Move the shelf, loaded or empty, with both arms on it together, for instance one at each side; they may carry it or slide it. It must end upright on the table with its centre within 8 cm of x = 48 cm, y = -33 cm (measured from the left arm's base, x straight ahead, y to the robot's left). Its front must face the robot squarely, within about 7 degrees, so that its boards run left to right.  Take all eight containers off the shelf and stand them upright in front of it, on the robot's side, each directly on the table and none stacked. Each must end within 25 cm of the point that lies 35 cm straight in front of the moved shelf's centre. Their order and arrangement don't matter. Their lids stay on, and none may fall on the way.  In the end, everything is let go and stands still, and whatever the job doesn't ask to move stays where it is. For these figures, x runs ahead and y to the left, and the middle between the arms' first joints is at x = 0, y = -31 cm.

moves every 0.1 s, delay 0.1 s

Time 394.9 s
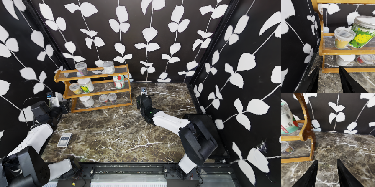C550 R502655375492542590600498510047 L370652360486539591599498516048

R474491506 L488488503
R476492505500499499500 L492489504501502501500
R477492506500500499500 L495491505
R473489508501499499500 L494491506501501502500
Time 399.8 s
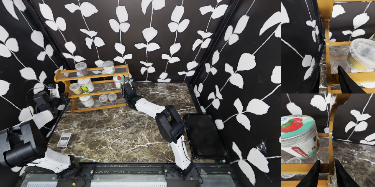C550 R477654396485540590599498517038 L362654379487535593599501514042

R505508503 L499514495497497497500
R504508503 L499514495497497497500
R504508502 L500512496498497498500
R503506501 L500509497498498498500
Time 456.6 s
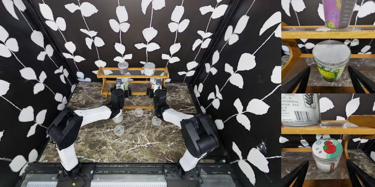C550 R528643392501513599600500499092 L466645393497512599600500503093

R499512517497499499500 L506504513498504502500
R499513515497500499500 L506504511499504502500
R499514514497500498500 L506503511499503502500
R499515513497500498500 L505502510499503502500
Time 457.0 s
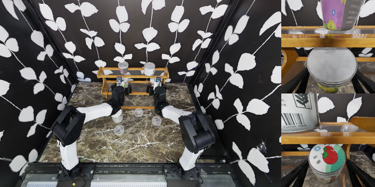C550 R528642397500513599600500500092 L467645399498512599600499502093

R500515512496500498500 L505503508499503502500
R500514512497500499500 L504502508499503502500
R500513512497500499500 L503502508499503502500
R501514510497500499500 L504502507499503502500
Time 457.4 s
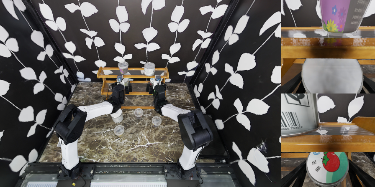C550 R528642399500513599600500500092 L467645402498512599600499502093

R500515508497500499500 L504502503499503502500
R500515505497500499500 L505503501499503502500
R500515505497500499500 L505503500499503502500
R500514505497500499500 L505503500500503502500
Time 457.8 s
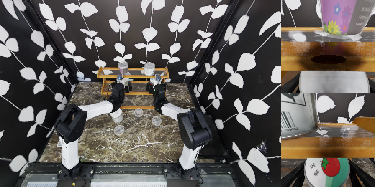C550 R528643400500513599600500500092 L467645403498512599600499502093

R500514505497501499500 L505503500500503502500
R500513504 L504502500
R500508502 L503501499
L502499499
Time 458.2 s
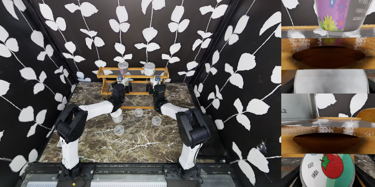C550 R528646401500516599600499500092 L467646403499513599600501500093

R500498500
R500498500
hold
hold
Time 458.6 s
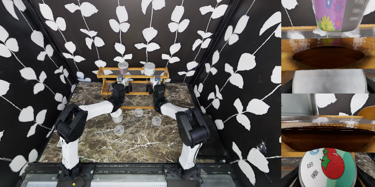C550 R528646401500516599600499500092 L468646403500512599600501500093

hold
hold
hold
hold
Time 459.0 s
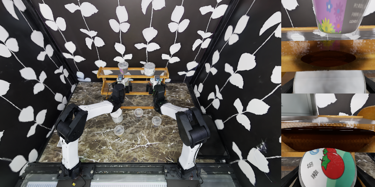C550 R528646401500516599600499500092 L468645403500512599600501500093

R500499500500500500473 L499501500499499500474
R500499500500500500473 L499502500499499500474
R500499500500500500485 L499502500499500500486
R500499500500500500486 L499502500499500500487
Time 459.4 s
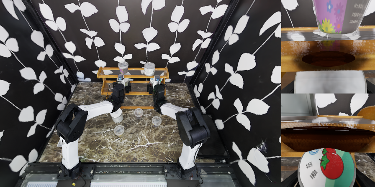C550 R528646401501516599600499500081 L468645403500512599600501500082

R499499500500500500486 L499502500499500500487
R500495499 L500497498
R500490498499500499490 L500493498498500501490
R500483498500500500490 L500486498499500500490
R500477497 L499479498
R500477496 L498480498
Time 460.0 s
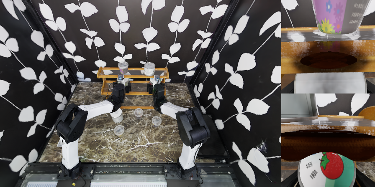C550 R528646402501519598600498500081 L468645403500513599600502500082

R500478496503500501490 L498480498
R501478497504500501490 L498481497
R501478497505500502490 L498481498
R501478497505500502490 L498481498
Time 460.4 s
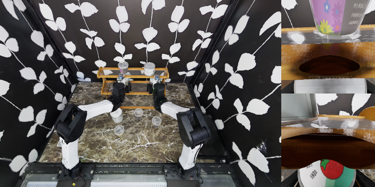C550 R528646402501520598600498500081 L468645403500514599600502500082

R500478497505500502490 L498481498
R500479497505500502490 L499481498
R501483499505500501490 L500482499503500498490
R501490500503500501490 L500482500504500497490
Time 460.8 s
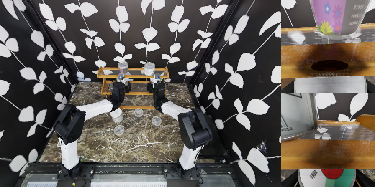C550 R528643401501518598600498500081 L467645402500517599600504500082

R500496501 L500482501505500497490
R499498501 L500484501505500497490
R499498501 L501486501505500497490
R500498501 L501490501504500497490
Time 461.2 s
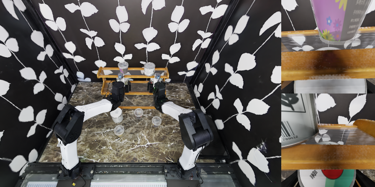C550 R528641401501517599600499499081 L467643402500516599600503500082

L501493501503500498490
L500496501
hold
hold
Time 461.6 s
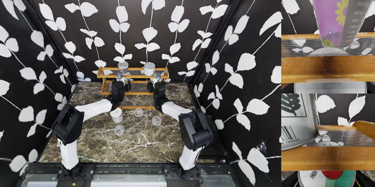C550 R528640401501516599600499499081 L467640403500513599600501500082

hold
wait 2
R500500495 L500500495
R501499490 L500499489
R500497477499501500490 L500499475500503500490
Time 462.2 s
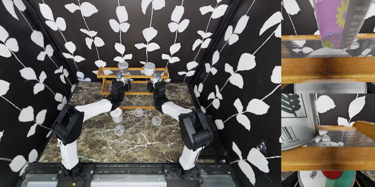C550 R528640401501516599600499499081 L467640402500512599600501500082

R501497465 L500502461499506500490
R500500468 L501507466498506501490
R496505467498502499490 L500507465498509500490
R495512465496503499490 L498509464498513500490
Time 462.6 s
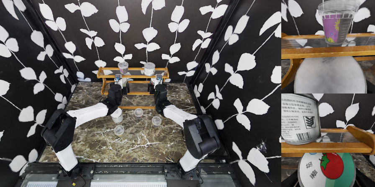C550 R528636392501514599600499499081 L466638392505513599600501495082

R493513459496503499490 L496510456498516501490
R492510457496503500490 L496510455497518501490
R493511458496503500490 L496515456497519502490
R494516458495504500490 L495519456496519503490
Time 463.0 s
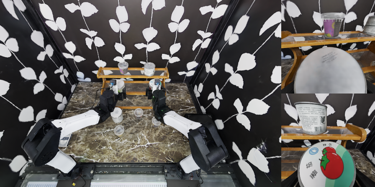C550 R524635380501513599600500499081 L464636378520512597598498480082

R498520469494503499490 L496522469495515504490
R498524470494504498490 L495524469495515505490
R497527468494504498490 L493527466495517505490
R494529462494503498490 L490533457494519506490
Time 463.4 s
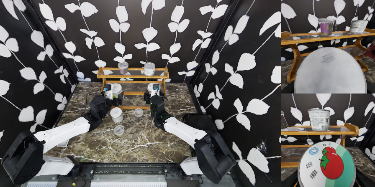C550 R521636372502514599600501498081 L461635369533511594595497468082

R496524471495502499490 L494529468494515506490
R499524472496503499490 L494530469495516506490
R499529471496504499490 L491535468494518506490
R495535464496503499490 L484544461494520507490
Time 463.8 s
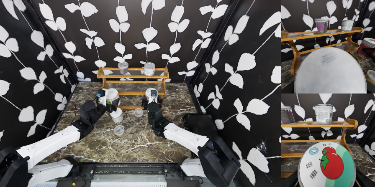C550 R517640361502515599600501498081 L456637357547511588588498453082

R498528473497503499490 L491537470494516506490
R500524474498504500490 L494535469495518505490
R500523473499505501490 L492537467495519505490
R496528466499504501490 L484542461495520505490
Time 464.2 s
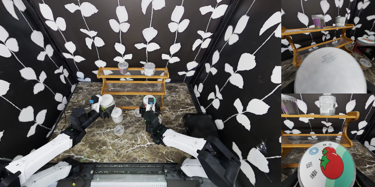C550 R513646353501516599600501498081 L450641349558511581582499442082

R499525473498503500490 L490537468494517504490
R500528475499504500490 L494537468496519504490
R498531474499504500490 L492539467498520504490
R495536472498503500490 L488541467498519504490
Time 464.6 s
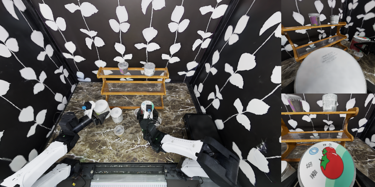C550 R510650346501515599600504499081 L444644342565511575575502434082

R494545476497502498490 L495543472500519503490
R496549481498503498490 L505544476503521503490
R497549484498503498490 L508548479503520503490
R497548485498503498490 L508551481501518503490
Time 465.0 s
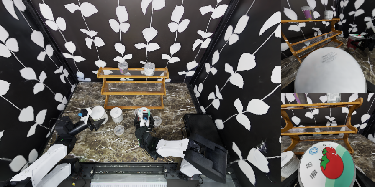C550 R505660339499516599600504501081 L439655337574511566566504425082

R498544487499503499490 L509547482503517502490
R499543488499503498490 L510546484503516502490
R503540489499502496490 L508544484500512501490
R506533491499502496490 L506535484500509501490
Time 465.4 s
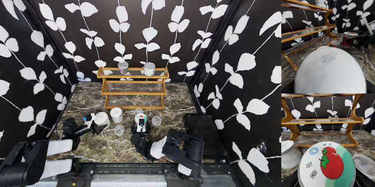C550 R500672336498517598600503501081 L441670335582514556556503417082

R508527493499502497490 L505527485500507500490
R510522494499503496490 L504522485499505500490
R510522494498502495490 L503523485496504499490
R511522494498502494490 L503522484495503499490
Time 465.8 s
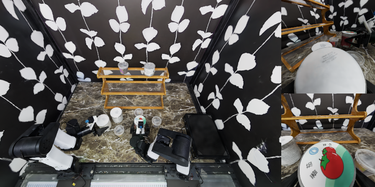C550 R499677335498517599600505501081 L442676335584513553552506415082

R511523494498502494490 L503524484493503499490
R511523494497502493490 L503524483492503499490
R511520494497502493490 L503521483492503499490
R511519494497502493490 L503521482491503498490
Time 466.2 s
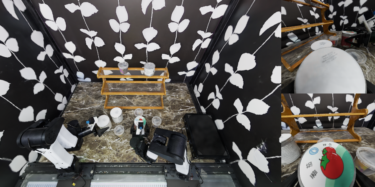C550 R499680335498517599600505501081 L442678335584513553552507415082

R512521494497502492490 L503522482490503498490
R512522494497502492490 L503524481489503498490
R512520494497502492490 L503521481489503498490
R511517494498502493490 L503518482490503498490
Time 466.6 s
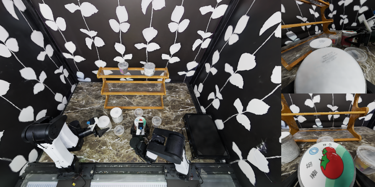C550 R500682335499518598600504501081 L442681335584513552552506415082

R511515494498502493490 L503516482490503498490
R511515494498502493490 L503516482490502498490
R511515494498502492490 L503517482490502498490
R511515494498501492490 L503517482490502498490
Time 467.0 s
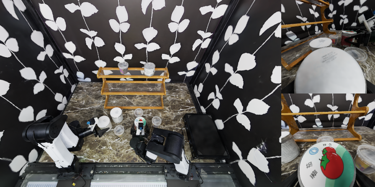C550 R500682335499517598600504501081 L442681335584513552552505415082

R511513495498501493490 L502514485491502498490
R509509496498501495490 L501507491495502499490
R505504498499501497490 L501504495497501500490
R503503499 L501504496497501500490
